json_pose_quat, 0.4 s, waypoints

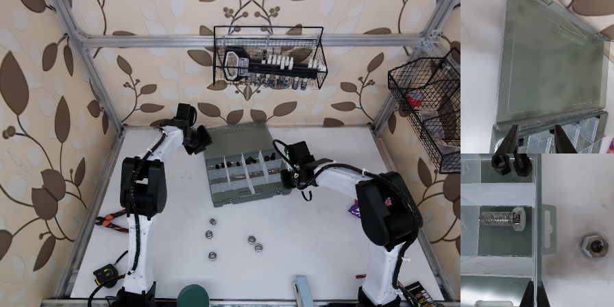R 435 -145 44, 47 10 -87, 20 -98 -1, 2. L 561 160 97, 42 -39 -82, 32 -78 54, 33. Camera -132 54 889, 63 2 -77, 1 -100 -1
{"right": {"position": [0.435, -0.145, 0.044], "rotation": [0.030, -0.964, -0.094, -0.248], "gripper": 0.002}, "left": {"position": [0.561, 0.160, 0.097], "rotation": [0.253, 0.927, 0.221, 0.168], "gripper": 0.033}}

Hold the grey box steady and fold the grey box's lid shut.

{"right": {"position": [0.419, -0.150, 0.044], "rotation": [0.027, -0.963, -0.100, -0.247], "gripper": 0.000}, "left": {"position": [0.599, 0.200, 0.070], "rotation": [0.486, 0.817, 0.269, 0.155]}}
